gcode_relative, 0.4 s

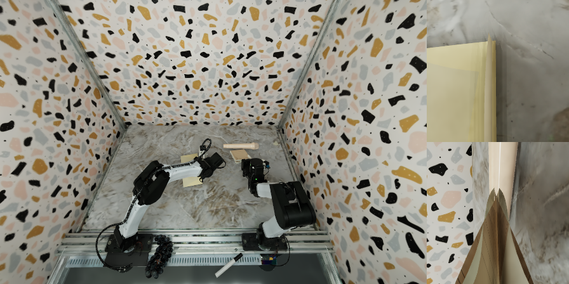R 394 -250 94, 90 15 -40, -40 -6 -92, 2. L 402 -1 50, 70 24 -67, 18 -97 -15, 1. Camera -126 -61 883, 64 -2 -77, -1 -100 1

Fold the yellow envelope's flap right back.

T1 G91 G1 X0.0 Y0.0 Z0.0 A0.0 B0.0 C0.0 S0.0
T2 G91 G1 X-4.3 Y-19.5 Z-2.3 A8.6 B2.0 C-1.4 S0.0
